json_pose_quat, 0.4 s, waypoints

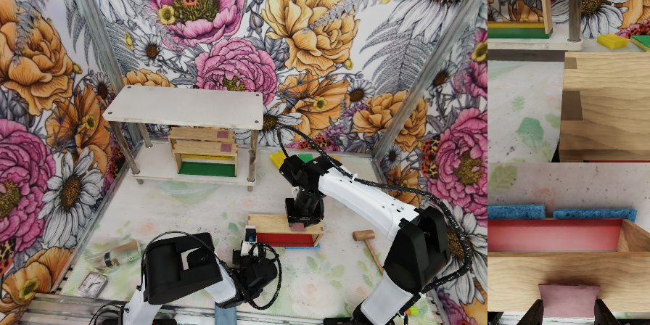R 260 -147 133, -2 0 -100, -3 -100 1, 43. L 263 3 53, 98 -2 -18, -2 -100 -1, 7. Camera -113 50 790, 69 -3 -72, -1 -100 4
{"right": {"position": [0.260, -0.147, 0.133], "rotation": [0.003, 1.000, -0.013, -0.010], "gripper": 0.043}, "left": {"position": [0.263, 0.003, 0.053], "rotation": [0.002, 0.768, -0.011, 0.641], "gripper": 0.007}}

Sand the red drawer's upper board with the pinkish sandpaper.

{"right": {"position": [0.270, -0.189, 0.137], "rotation": [0.003, 1.000, 0.003, 0.004], "gripper": 0.033}, "left": {"position": [0.259, 0.012, 0.025], "rotation": [-0.043, 0.783, -0.071, 0.616], "gripper": 0.000}}
